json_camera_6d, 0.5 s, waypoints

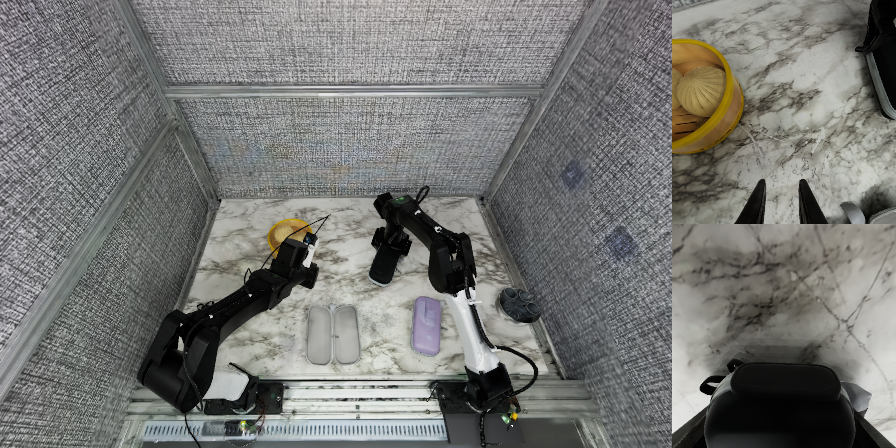R 193 101 1047, 2 63 78, 92 30 -26, 81. L -78 133 897, 30 -4 95, 91 32 -27, 23. Camera 905, -1 -63 -77
{"right": {"position": [0.193, 0.101, 1.047], "rotation": [0.398, -0.719, 0.570, 0.917, 0.298, -0.264], "gripper": 0.081}, "left": {"position": [-0.078, 0.133, 0.897], "rotation": [0.288, -0.948, -0.135, 0.909, 0.315, -0.271], "gripper": 0.023}}

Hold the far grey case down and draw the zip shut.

{"right": {"position": [0.221, 0.092, 1.024], "rotation": [0.896, -0.370, 0.243, 0.441, 0.692, -0.571], "gripper": 0.071}, "left": {"position": [-0.068, 0.133, 0.899], "rotation": [0.271, -0.954, -0.131, 0.920, 0.297, -0.256], "gripper": 0.022}}
